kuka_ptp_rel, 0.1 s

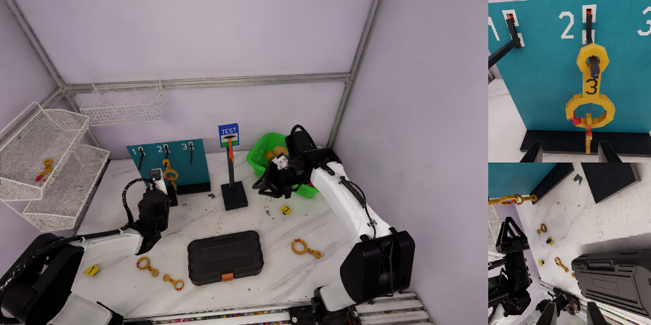R joints 8 84 83 -62 -40 40, 309 -140 253, 23 68 -70, -26 -65 -72, 24. L joints -28 88 37 39 -36 -3, 415 192 178, 97 13 -19, 12 -99 -7, 41. Camera -126 -65 822, 69 -5 -72, -8 -100 -1

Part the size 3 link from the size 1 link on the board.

R: GRIP(23.5)
L: PTP_REL {A1 0.10, A2 -0.11, A3 -0.02, A4 -0.17, A5 0.18, A6 0.09}
L: GRIP(42.1)
